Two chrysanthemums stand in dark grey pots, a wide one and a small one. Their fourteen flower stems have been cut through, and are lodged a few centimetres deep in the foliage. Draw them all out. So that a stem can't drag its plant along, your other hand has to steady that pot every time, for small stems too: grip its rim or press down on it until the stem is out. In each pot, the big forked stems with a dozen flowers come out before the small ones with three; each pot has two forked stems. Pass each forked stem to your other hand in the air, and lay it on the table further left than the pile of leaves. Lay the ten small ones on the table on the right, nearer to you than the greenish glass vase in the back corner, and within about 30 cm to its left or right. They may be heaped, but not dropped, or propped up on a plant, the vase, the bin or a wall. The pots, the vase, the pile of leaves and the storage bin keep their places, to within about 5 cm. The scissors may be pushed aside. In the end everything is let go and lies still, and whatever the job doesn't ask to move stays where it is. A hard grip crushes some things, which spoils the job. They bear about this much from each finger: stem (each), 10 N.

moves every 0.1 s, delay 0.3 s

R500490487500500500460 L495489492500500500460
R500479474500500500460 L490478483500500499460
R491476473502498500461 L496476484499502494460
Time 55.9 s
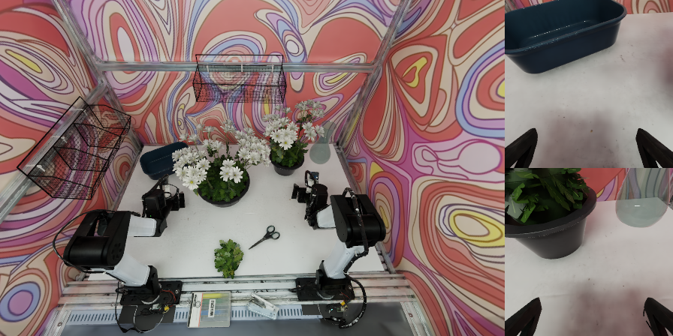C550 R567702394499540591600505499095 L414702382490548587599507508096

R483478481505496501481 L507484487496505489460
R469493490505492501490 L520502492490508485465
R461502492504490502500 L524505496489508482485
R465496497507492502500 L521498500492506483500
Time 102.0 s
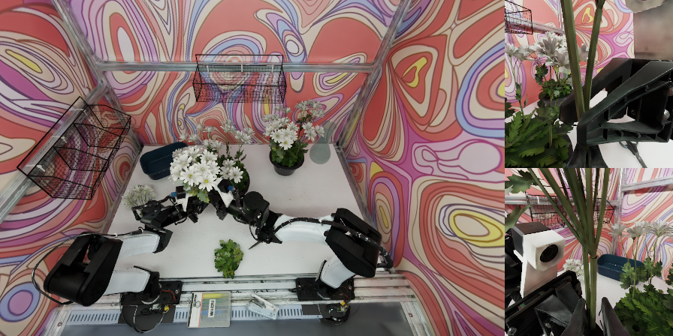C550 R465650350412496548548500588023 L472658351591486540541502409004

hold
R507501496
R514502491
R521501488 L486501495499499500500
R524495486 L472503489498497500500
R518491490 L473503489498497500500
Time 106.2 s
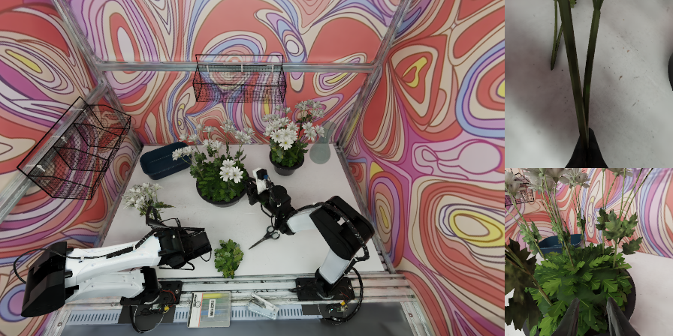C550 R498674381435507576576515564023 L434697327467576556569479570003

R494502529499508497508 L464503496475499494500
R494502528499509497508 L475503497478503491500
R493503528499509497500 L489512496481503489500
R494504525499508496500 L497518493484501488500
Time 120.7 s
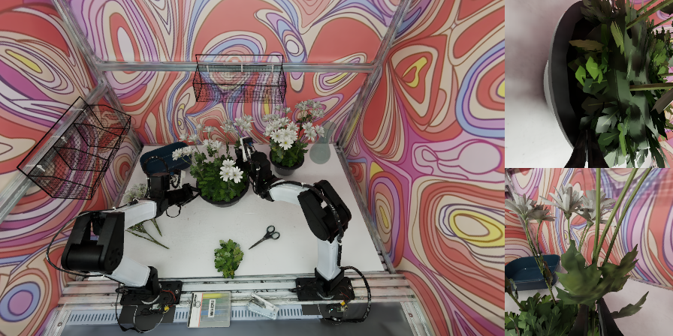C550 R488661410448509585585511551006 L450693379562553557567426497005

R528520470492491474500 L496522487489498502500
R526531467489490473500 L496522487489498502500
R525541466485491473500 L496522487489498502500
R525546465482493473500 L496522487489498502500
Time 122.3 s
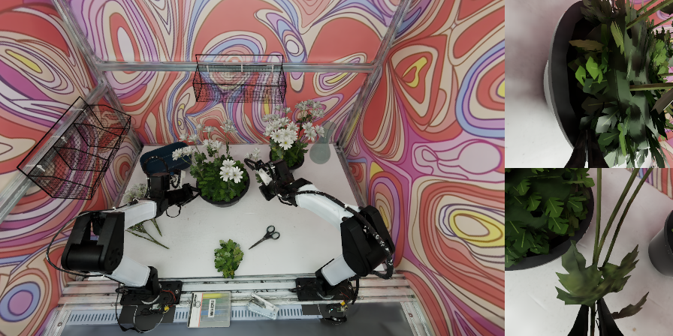C550 R519684379469575558579487559006 L450693379562553557567426497005

R533524476475521493500 L496522487489498502500
R534525475474521494500 L496522487489498502500
R534525474474521494500 L496522487489498502500
R533523473474521494500 L496522487489498502500
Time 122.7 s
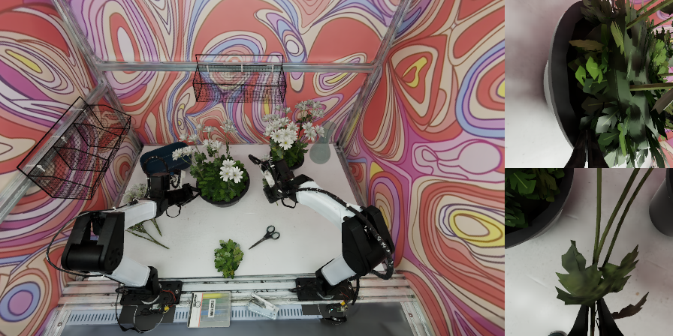C550 R526688374481586547588494547006 L450693379562553557567426497005

R531521473474521495500 L497522487489498502500
R531521471474521496500 L496522487489498502500
R530522470474521497500 L496522487489498502500
R522527474479516498500 L496522487489498502500
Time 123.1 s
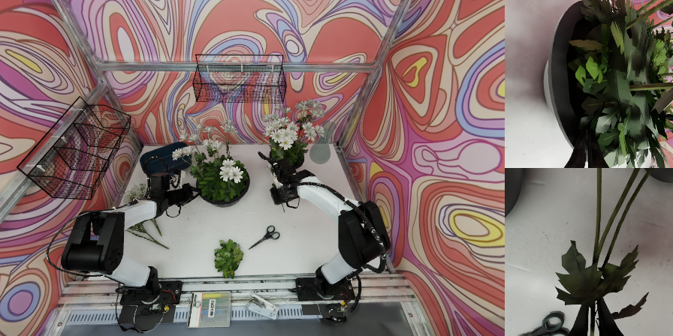C550 R535693369492594532595498530006 L450693379562553557567426497005

R513529479484510498500 L496522487489498502500
R507529483488506498500 L496522487489498502500
R505527485490504498500 L496522487489498502500
R503524489492503498500 L496522487489498502500
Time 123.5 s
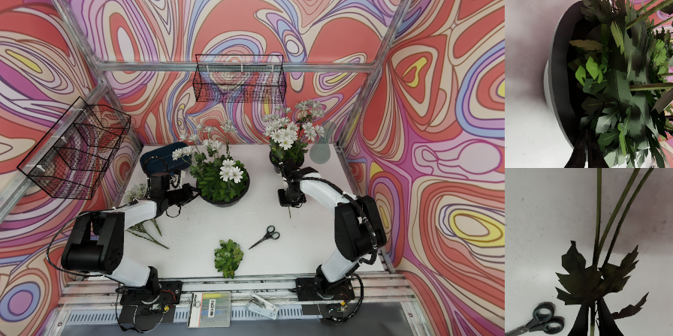C550 R544699365498599516599500511006 L450693379562553557567426497005

R502520491493502498500 L496522487489498502500
R503519491493502498500 L496522487489498502500
R503519490493502498500 L497522487489498502500
R503519489493502498500 L496522487489498502500
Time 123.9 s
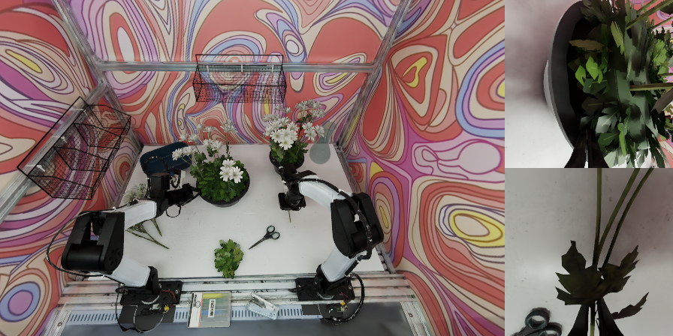C550 R544705364498599513600501509006 L450693379562553557567426497005

R503517489493502498500 L496522487489498502500
R504516489493501498500 L496522487489498502500
R504516489493501498500 L496522487489498502500
R504515488492501498500 L496522487489498502500
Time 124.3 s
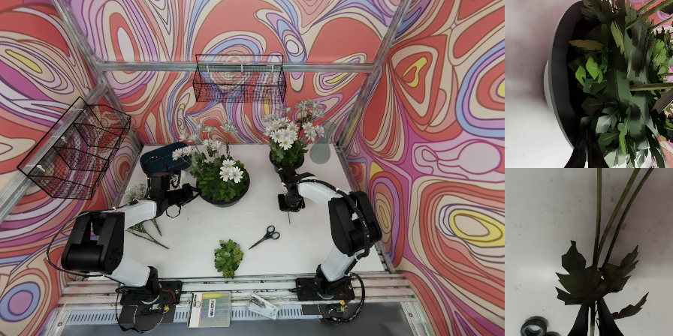C550 R544707364498599513600501509006 L450693379562553557567426497005

R503513488492501498500 L496522487489498502500
R503511488492501498500 L496522487489498502500
R503510488492501498500 L497522487489498502500
R504510488492501498500 L496522487489498502500
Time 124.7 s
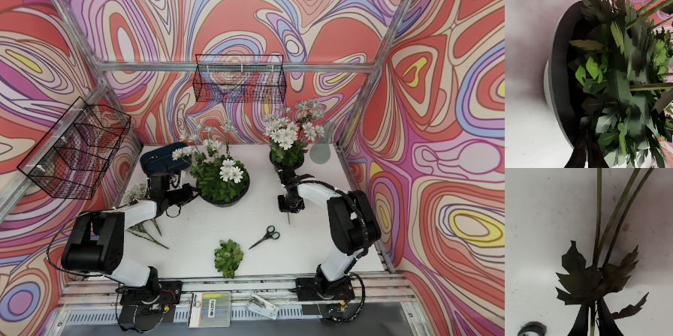C550 R544709364498599514600501509006 L450693379562553557567426497005

R504510488492501498500 L496522487489498502500
R503508488493501498500 L497522487489498502500
R503504491495501498500 L496522487489498502500
R502501494497501499500 L496522487489498502500
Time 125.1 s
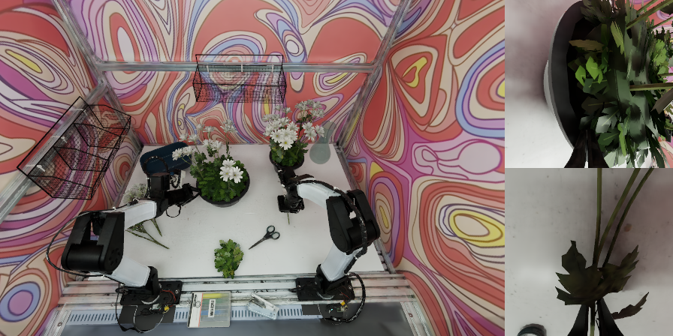C550 R544710364498599512600501509006 L450693379562553557567426497005

R502500497 L496522487489498502500
R501500499 L496522487489498502500
L496522487489498502500
L496522487489498502500
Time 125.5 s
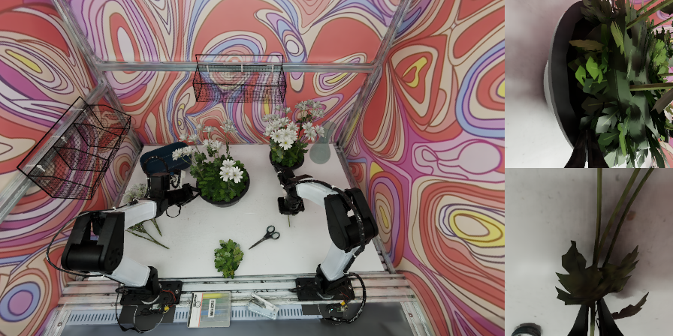C550 R544711362499600508600500508006 L450693379562553557567426497005

L496522487489498502500
L496522487489498502500
R500499501500500500518 L496522487489498502500
R500499501500500500518 L496522487489498502500
R500500501500500500510 L496522487489498502500
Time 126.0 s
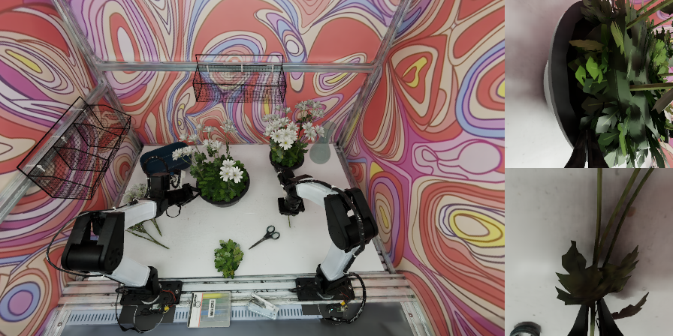C550 R545712361500600507600500508006 L450693379562553557567426497005

L496522487489498502500
L496522487489498502500
R499499501 L496522487489498502500
R499479497 L497522487489498502500
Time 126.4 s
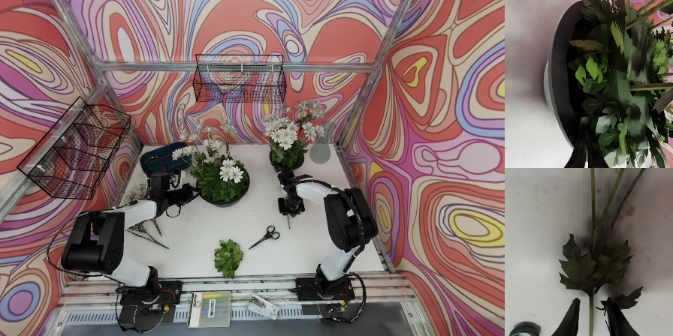C550 R545712361500600507600500508023 L450693379562553557567426497005

R500459493 L496522487489498502500
R496452495504498501500 L496522487489498502500
R493453497507497501500 L497522487489498502500
R484465504512494501500 L496522487489498502500
R475474512515491501500 L496522487489498502500
R480483512513493501500 L496522487489498502500
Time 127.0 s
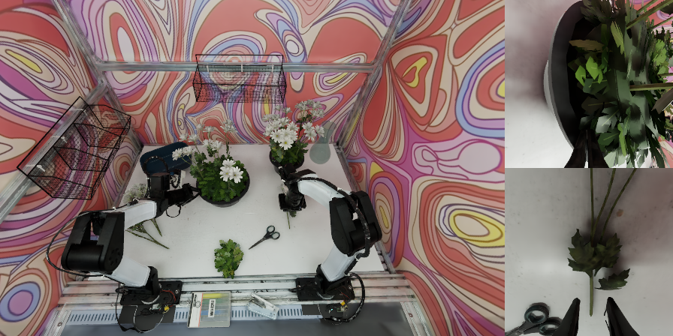C550 R544700362498599510600501508023 L450693379562553557567426497005

R478481522518493503500 L496522487489498502500
R474478530523492506500 L497522487489498502500
R466474535527489508500 L497522487489498502500
R462472537528488510500 L496522487489498502500
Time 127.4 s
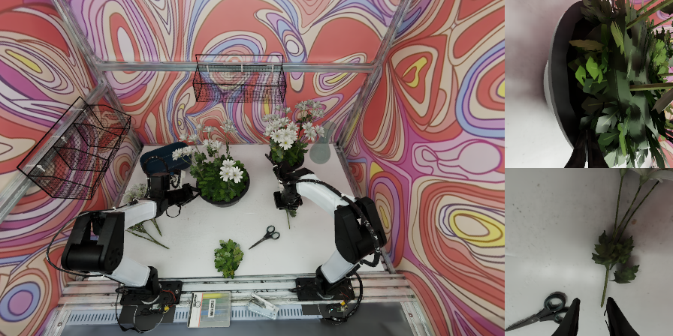C550 R538697362496598517599501515023 L450693379562553557567426497005

R474480527521491507500 L496522487489498502500
R474479527521491508500 L496522487489498502500
R470477528522490509500 L496522487489498502500
R474479523519491508500 L496522487489498502500
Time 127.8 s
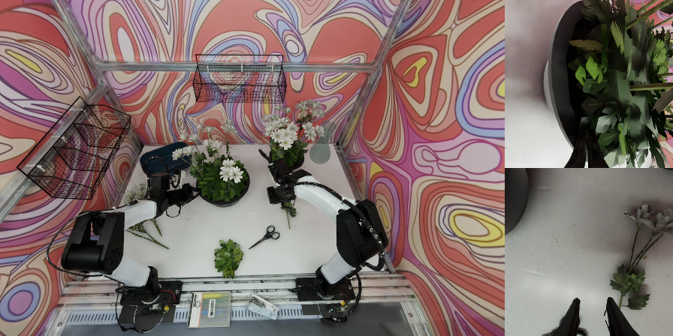C550 R528692371486592536597505525023 L450693379562553557567426497005

R469475525520490510500 L496522487489498502500
R467473527522489512500 L496522487489498502500
R472478522518491510500 L497522487489498502500
R469477524519490512500 L496522487489498502500
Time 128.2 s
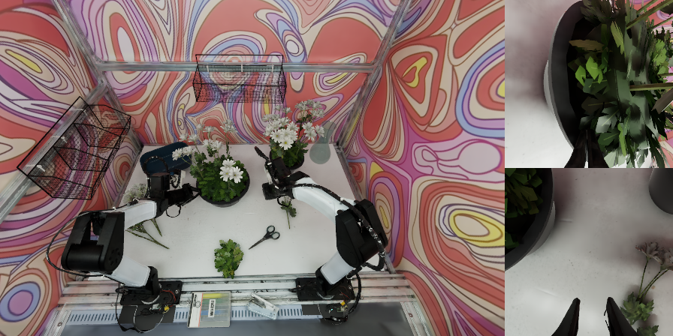C550 R523689377479586546595506531023 L450693379562553557567426497005

R465476527521489513500 L496522487489498502500
R461475531523487516500 L496522487489498502500
R458476533524486517500 L497522487489498502500
R457476534525485517500 L496522487489498502500
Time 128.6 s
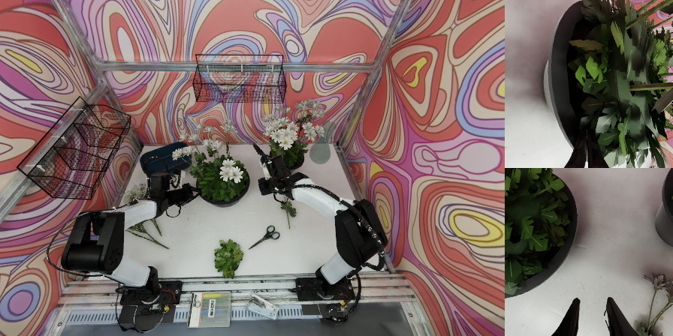C550 R516684383468576556592510539023 L450693379562553557567426497005

R458474534526486518500 L496522487489498502500
R458474533527486518500 L496522487489498502500
R458473532527486519500 L496522487489498502500
R460473529527486518509 L496522487489498502500
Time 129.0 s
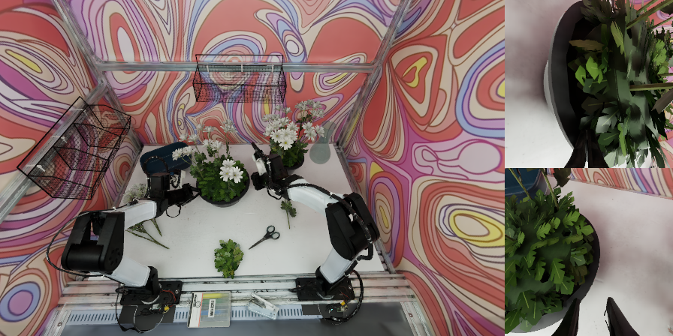C550 R506682392452561563585515551023 L450693379562553557567426497005

R464471525526488517509 L496522487489498502500
R469466523525490516505 L496522487489498502500
R478467515520492512500 L497521488489498502500
R481468512518493511500 L497521488490499502500
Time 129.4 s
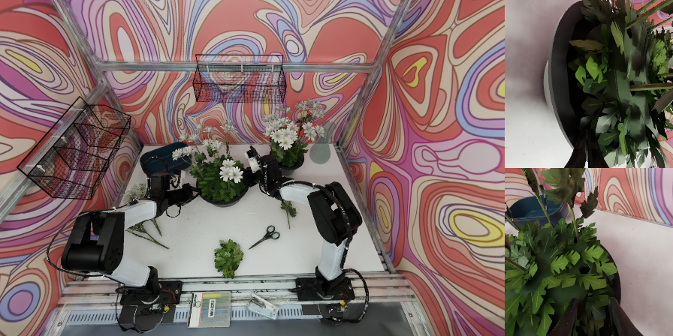C550 R493683402435541565575517564031 L450693379562553557567426497005

R484468511517494510500 L497520488490499502500
R484472511516495509500 L497520488490499502500
R486477509514496508500 L497521488490498502500
R488479508513496508500 L497521488490498502500
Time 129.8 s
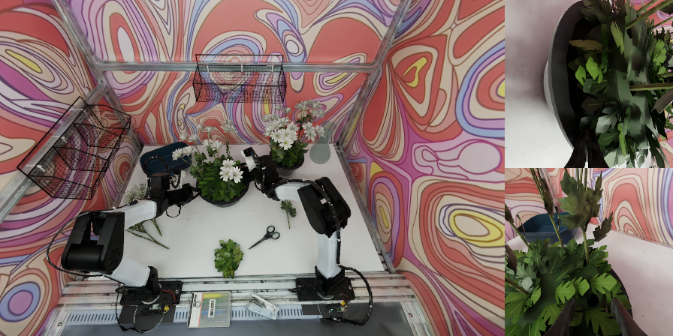C550 R488681405429529564570516570031 L450693379562553557567426497005

R489479507512496508500 L497521488490498502500
R489479507512496508500 L497521488489499502500
R490479506512497507500 L497521488489499502500
R492479504510498506500 L497520488490499502500
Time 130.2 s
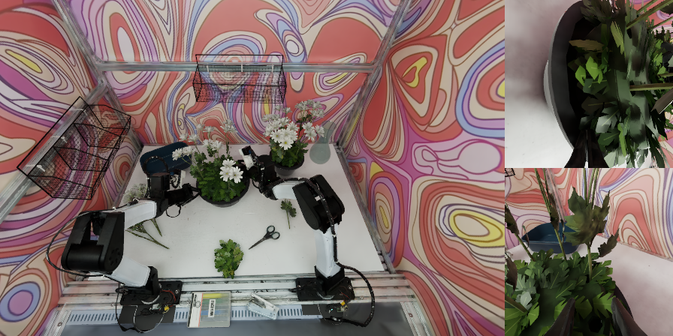C550 R485680408425521563566515573031 L450693379562553557567426497005

R495480502509498505500 L497520488490499502500
R496482501507498505500 L497520488490498502500
R496483501507499504500 L497520488490498502500
R497484501507499504500 L497520488490498502500
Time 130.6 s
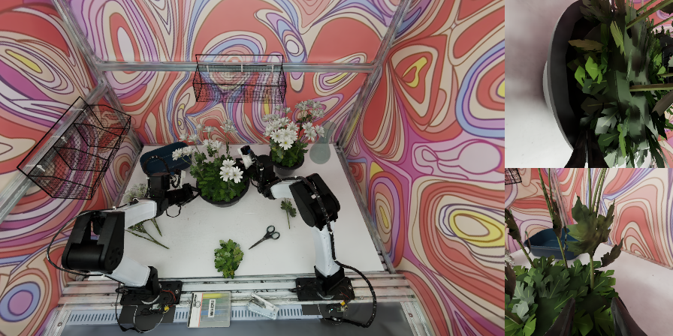C550 R483679409424516563565513575031 L450693379563553557566425497004

R497485501506499504500 L497520488490498502500
R498487501505499503500 L497520488490498502500
R498490501504500503500 L497520488490498502500
R499494500 L497520488490498502500
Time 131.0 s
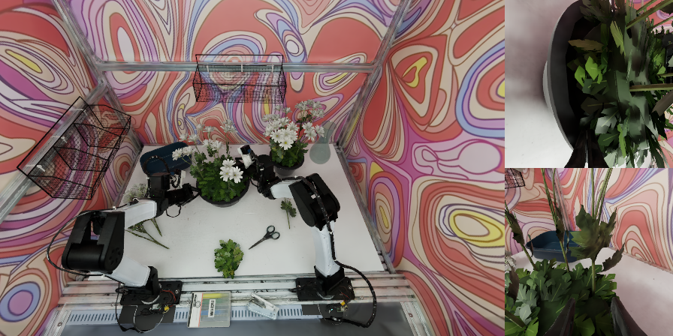C550 R483677410423514562564513576031 L450693379563553557566425497004

R500498500 L497520488490498502500
L497520488490498502500
R501503500 L496520488490498502500
R500503500 L496520488490498502500
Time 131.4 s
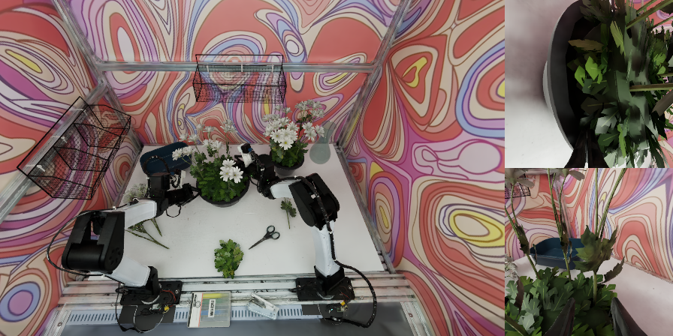C550 R482674410423509563563511577031 L450693379563553557566425497004

R500504500 L497520488490498502500
R500503500 L497520488490498502500
R501503500 L497520488490498502500
R501502500 L497520488490498502500
R500502499 L497520488490498502500
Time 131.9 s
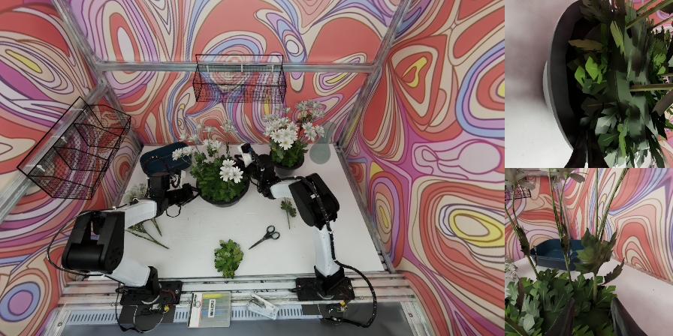C550 R482674410423508563563511577031 L450693379563553557566425497004

R500502499 L497520488490498502500
L497520488490498502500
L497520488490498502500
L497520488490498502500
L497520488490498502500
L497520488490498502500
L497520488490498502500
R495502506 L497520488490498502500
R490503511 L497520488490498502500
R487502515 L497520488490498502500
R488500515 L497520488490498502500
R489497512499500500500 L497520488490498502500
R490496509 L497520488490498502500
R489496507 L497520488490498502500
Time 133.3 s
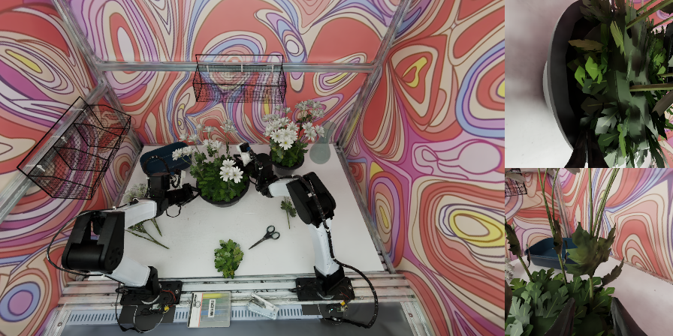C550 R480676414423509563563512576031 L450693379563553557566425497004

R489497506 L497520488490498502500
R489499506 L497520488490498502500
R491498505500500501485 L497520488490498502500
R492497505501501501485 L497520488490498502500
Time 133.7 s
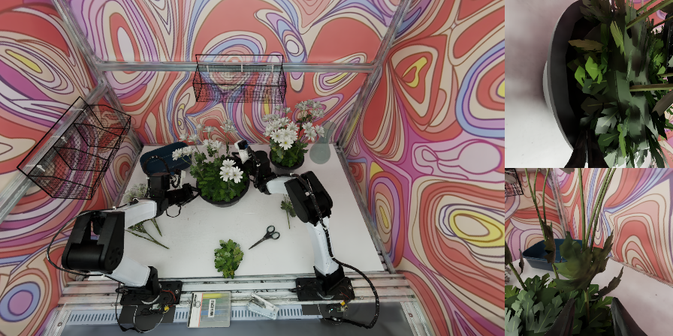C550 R478676416422510562563512577031 L450693379563553557566425497004

R494496503501501501492 L497520488490498502500
R494495503 L497520488490498502500
R495494502 L497520488490498502500
R495494502 L497520488490498502500
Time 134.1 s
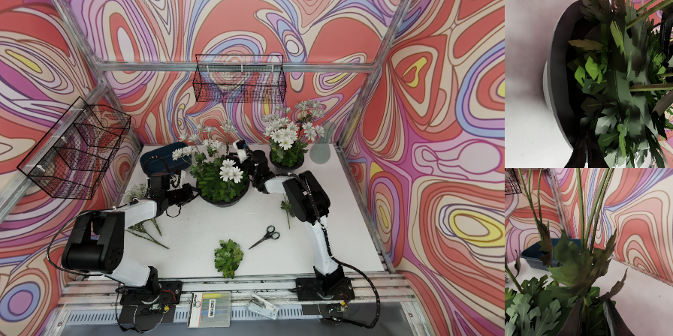C550 R476677417423510562563513576017 L450693379563553557566425497004

R496495502 L497520488490498502500
R496494502 L497520488490498502500
R496495501 L497520488490498502500
R497497501 L497520488490498502500
L497520488490498502500
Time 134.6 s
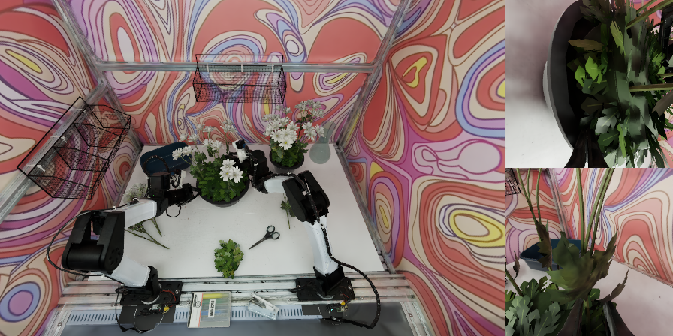C550 R476676417423510563564513576017 L450693379563553557566425497004

L497520488490498502500
L497520488490498502500
L497520488490498502500
L497520488490498502500
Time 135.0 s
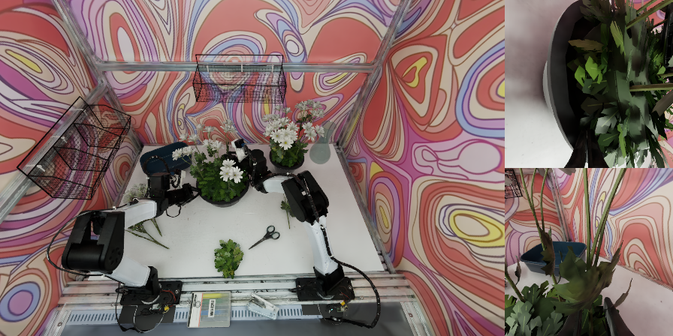C550 R475675418423509563564512576017 L450693379563553557566425497004

L497520488490498502500
R501500500500500500495 L496520488490498502500
R501500500500500500495 L497520488490498502500
L497520488490498502500
L497520488490498502500
L497520488490498502500
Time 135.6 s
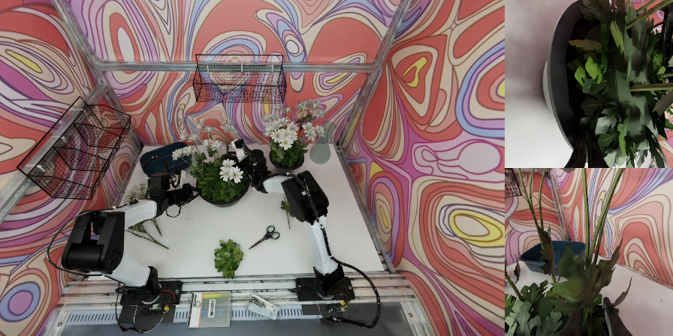C550 R475675418423509563564513576013 L450693379563553557566425497004

L497520488490498502500
R500500500500500500495 L497520488490498502500
R500500500500500500495 L496520488490498502500
L496520488490498502500
L497520488490498502500
L497520488490498502500
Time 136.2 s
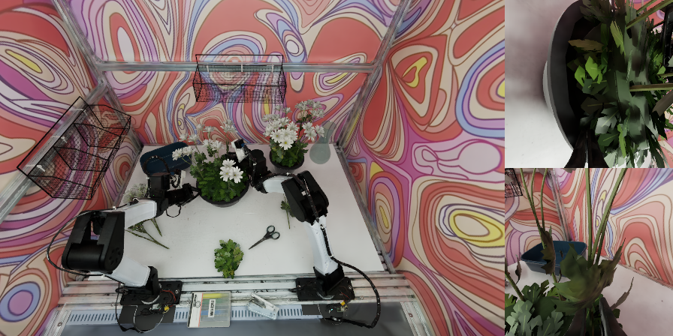C550 R475675417422509562563513577008 L450693379563553557566425497004

L497520488490498502500
L497520488490498502500
L497520488490498502500
L497520488490498502500
L497520488490498502500
L497520488490498502500
L497520488490498502500
L497520488490498502500
L497520488490498502500
R501494500 L497520488490498502500
R501488501 L497520488490498502500
R502471502 L497520488490498502500
R502455503 L497520488490498502500
R502450502 L496520488490498502500
R502445501503500502500 L496520488490498502500
R503445501506500504500 L496520488490498502500
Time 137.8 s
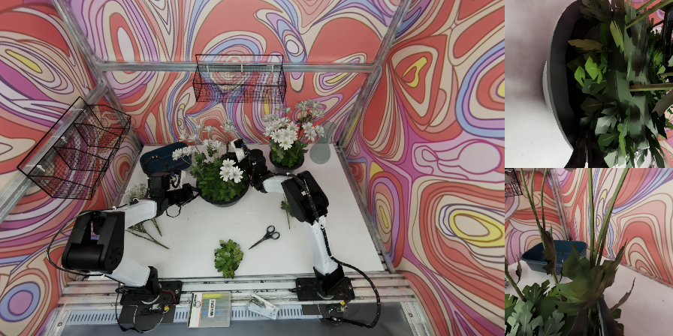C550 R474675418422513562563514576006 L450693379563553557566425496004

R503445501508500505500 L496520488490498502500
R503444501510500506500 L496520488490498502500
R503444501510500507500 L496520488490498502500
R503444501511500507500 L496520488490498502500
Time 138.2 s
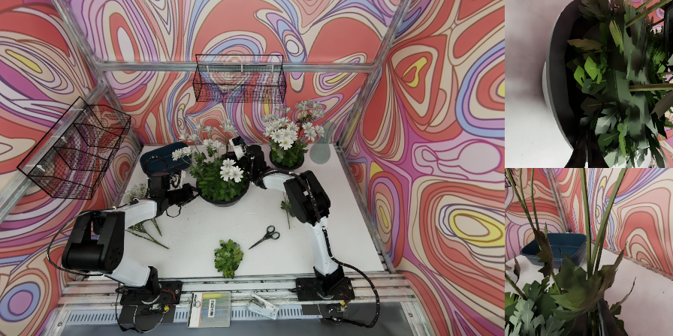C550 R474676418423520561564516576006 L450693379563553557566425496004

R503444501511500507500 L496520488490498502500
R502446500511500507500 L496520488490498502500
R501466497507499504500 L496520488490498502500
R498497497 L496520488490498502500
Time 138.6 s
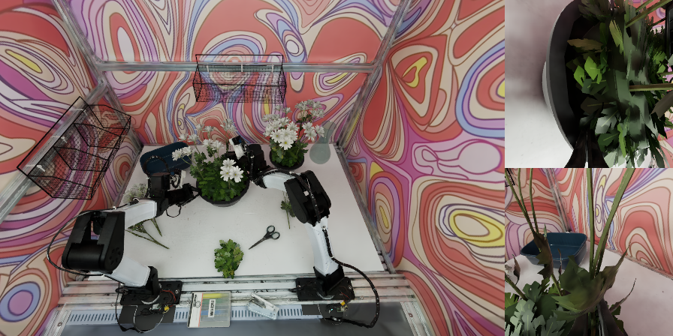C550 R475670419423517562564515575006 L450693379563553557566425496004

R497523498496499497500 L496520488490498502500
R496530499494499496500 L496520488490498502500
R497530500494499496500 L496520488490498502500
R498529500494499496500 L496520488490498502500
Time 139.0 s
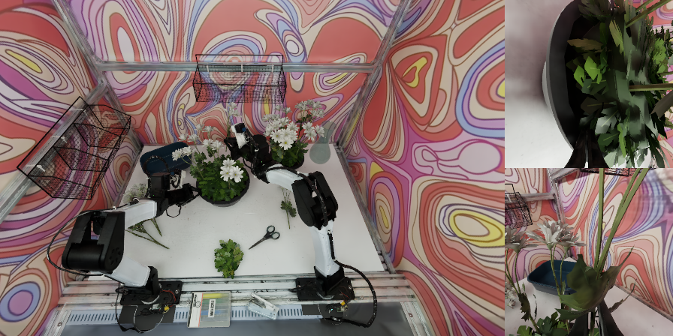C550 R476654419423504563563511577006 L450693379563553557566425496004

R499527500495499496500 L496520488490498502500
R499519500496500497500 L496520488490498502500
R500507500 L496520488490498502500
L496520488490498502500
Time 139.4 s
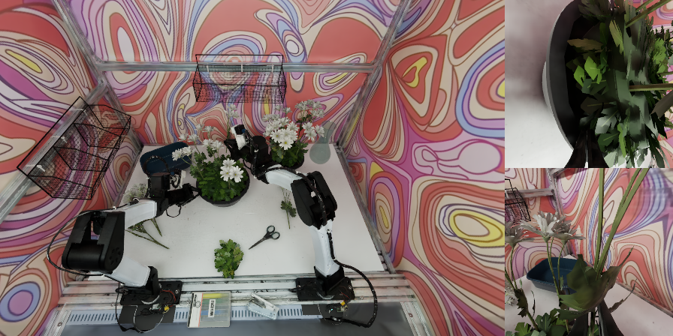C550 R475658419423507563564512576006 L450693379563553557566425496004

R501496500 L496520488490498502500
R500496500 L496520488490498502500
R500495500 L496520488490498502500
R500496500 L496520488490498502500
